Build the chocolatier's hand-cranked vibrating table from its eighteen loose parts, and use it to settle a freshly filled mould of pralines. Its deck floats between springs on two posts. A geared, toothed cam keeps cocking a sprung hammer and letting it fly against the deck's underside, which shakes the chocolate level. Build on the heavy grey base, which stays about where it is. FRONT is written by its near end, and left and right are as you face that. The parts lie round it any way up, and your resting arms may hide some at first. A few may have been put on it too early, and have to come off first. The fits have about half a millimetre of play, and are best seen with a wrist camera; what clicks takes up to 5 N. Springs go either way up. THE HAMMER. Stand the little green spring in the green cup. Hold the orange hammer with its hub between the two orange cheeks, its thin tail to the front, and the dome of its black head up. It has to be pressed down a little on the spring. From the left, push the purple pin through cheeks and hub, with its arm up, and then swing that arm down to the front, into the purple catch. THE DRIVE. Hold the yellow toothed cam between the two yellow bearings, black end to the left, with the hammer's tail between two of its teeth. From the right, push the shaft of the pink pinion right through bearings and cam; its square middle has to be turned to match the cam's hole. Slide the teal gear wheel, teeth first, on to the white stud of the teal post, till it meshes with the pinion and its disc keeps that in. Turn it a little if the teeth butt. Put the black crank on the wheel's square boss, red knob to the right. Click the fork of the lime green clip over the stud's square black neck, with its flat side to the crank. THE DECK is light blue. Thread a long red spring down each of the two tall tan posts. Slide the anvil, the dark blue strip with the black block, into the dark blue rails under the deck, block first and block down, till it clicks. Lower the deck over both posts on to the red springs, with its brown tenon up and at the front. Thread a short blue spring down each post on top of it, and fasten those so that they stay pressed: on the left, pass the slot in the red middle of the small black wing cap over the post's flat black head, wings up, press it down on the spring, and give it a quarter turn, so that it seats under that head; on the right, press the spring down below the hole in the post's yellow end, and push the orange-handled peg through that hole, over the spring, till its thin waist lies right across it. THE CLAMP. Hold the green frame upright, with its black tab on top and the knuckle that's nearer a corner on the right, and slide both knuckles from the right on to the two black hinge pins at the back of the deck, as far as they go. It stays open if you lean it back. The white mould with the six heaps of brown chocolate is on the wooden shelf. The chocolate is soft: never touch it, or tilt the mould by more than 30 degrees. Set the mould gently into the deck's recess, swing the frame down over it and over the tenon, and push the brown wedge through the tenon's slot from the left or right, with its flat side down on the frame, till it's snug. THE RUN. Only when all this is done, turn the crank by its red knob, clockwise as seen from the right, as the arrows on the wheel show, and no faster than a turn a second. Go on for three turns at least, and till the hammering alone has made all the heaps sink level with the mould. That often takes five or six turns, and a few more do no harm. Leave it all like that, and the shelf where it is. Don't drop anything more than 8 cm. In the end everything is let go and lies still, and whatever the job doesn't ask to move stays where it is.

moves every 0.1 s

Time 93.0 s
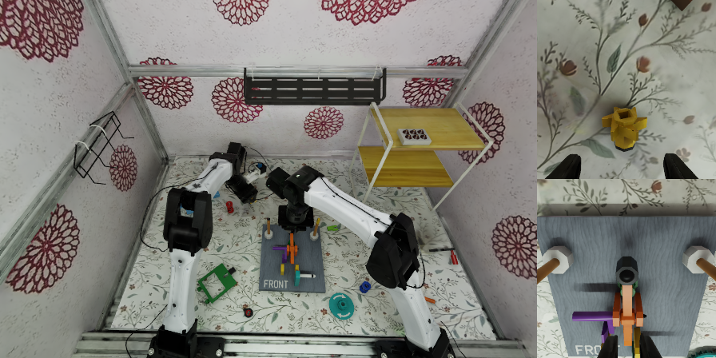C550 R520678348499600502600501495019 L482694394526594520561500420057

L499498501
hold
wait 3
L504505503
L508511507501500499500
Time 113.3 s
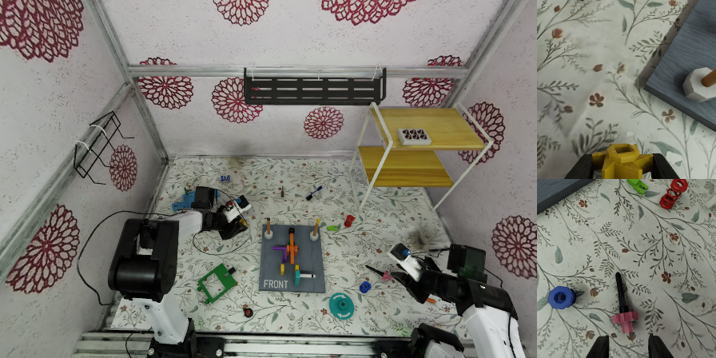C550 R592680316469578555571481567031 L478695364561572535549500413038

R509508494517477502500
R504511497515480500500
R498511500515481498500
R502514500513486498500
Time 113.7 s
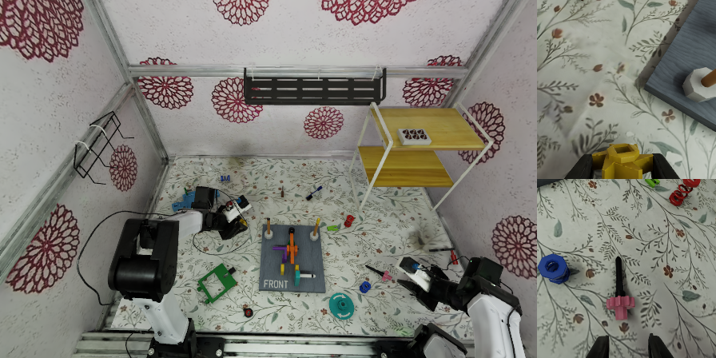C550 R598686314461573556561475575031 L478695364561572534549500413038

R505512502511490497500
R505509503510492498500
R501504504509494498500
R500503503508495500500
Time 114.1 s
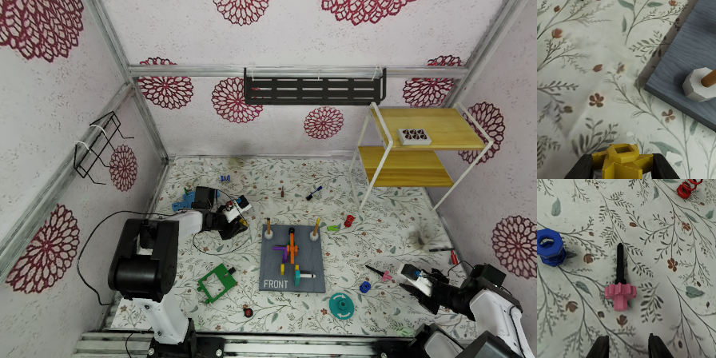C550 R601691313460572556555470578031 L478695364561572534549500413039

R497503502506496501500
R497505500504497502500
R496506499503498503500
R496507498503498503500
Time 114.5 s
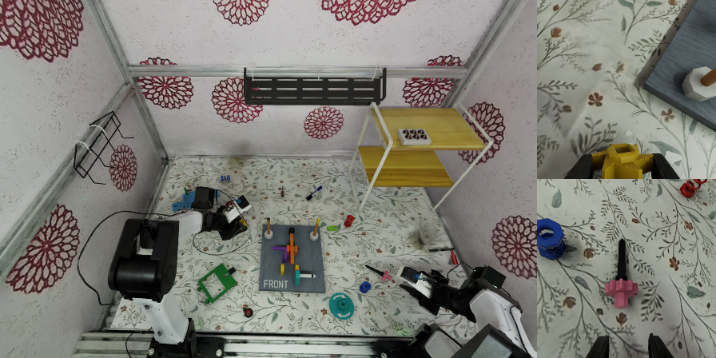C550 R602693313459572556553469579031 L478695364561572534549500413039

R496505499503498503500
R496502500503499503500
R496499502504499502500
R495498501504499503500
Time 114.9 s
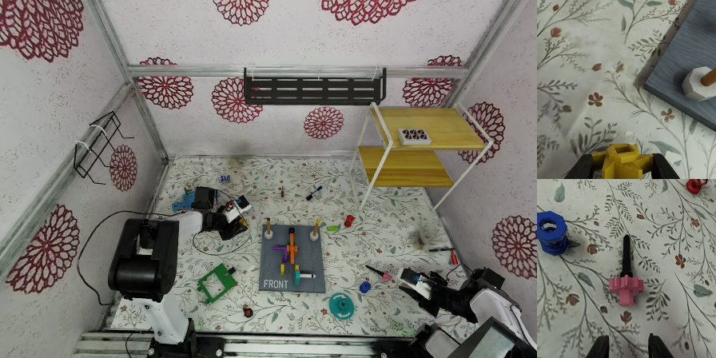C550 R602694312459572555552469579031 L478695364561572534549500413039

R495498501503499503500
R495498501503500503500
R495499501502500503500
R496499501502500502500
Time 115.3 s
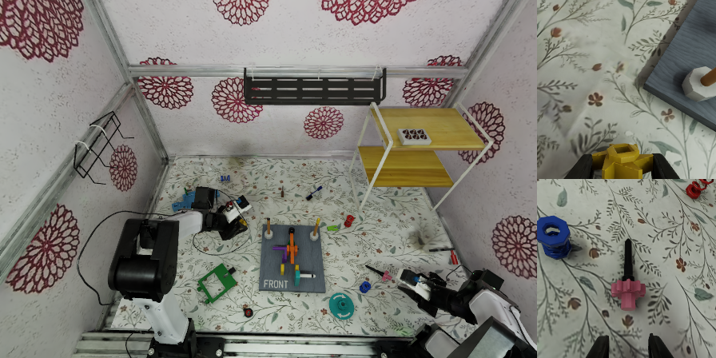C550 R601694312457571556553469579031 L478695364561572534549500413039

R499498501
hold
hold
hold
